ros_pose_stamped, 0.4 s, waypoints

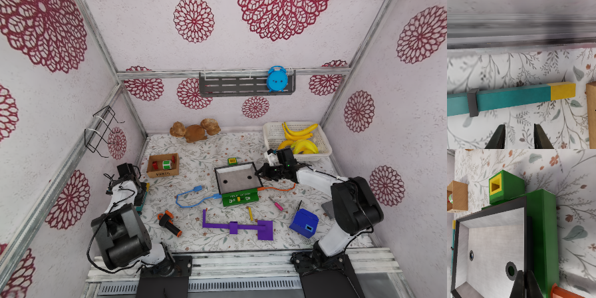R 368 -103 98, 36 64 -68, 6 -74 -67, 2. L 272 466 82, 24 26 -93, 97 -10 23, 29. Camera -121 67 881, 64 -1 -77, -3 -100 -2
right_pose: {position: {x: 0.3681, y: -0.1026, z: 0.0984}, orientation: {x: -0.915, y: 0.037, z: -0.181, w: 0.358}}
right_gripper: {position: 0.0021}
left_pose: {position: {x: 0.2718, y: 0.4658, z: 0.0817}, orientation: {x: -0.718, y: -0.672, z: -0.183, w: 0.013}}
left_gripper: {position: 0.0289}

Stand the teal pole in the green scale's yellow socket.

right_pose: {position: {x: 0.3868, y: -0.1024, z: 0.1063}, orientation: {x: -0.908, y: 0.035, z: -0.221, w: 0.354}}
right_gripper: {position: 0.0000}
left_pose: {position: {x: 0.1963, y: 0.4745, z: 0.0755}, orientation: {x: -0.503, y: -0.856, z: -0.122, w: 0.014}}
left_gripper: {position: 0.0280}
